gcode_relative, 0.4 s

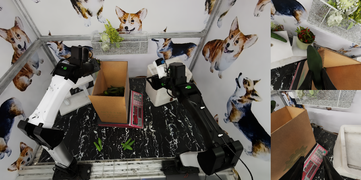R 382 -153 362, 73 54 -42, 53 -83 -15, 39. L 463 166 392, 83 -10 -55, 14 -91 38, 20. Camera -122 -47 854, 65 -2 -76, -4 -100 -1

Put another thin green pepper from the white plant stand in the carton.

T1 G91 G1 X15.9 Y-92.9 Z-60.8 A-2.2 B-3.4 C-6.6 S39.7
T2 G91 G1 X-26.4 Y-59.4 Z-8.9 A9.5 B-2.3 C-16.0 S16.2
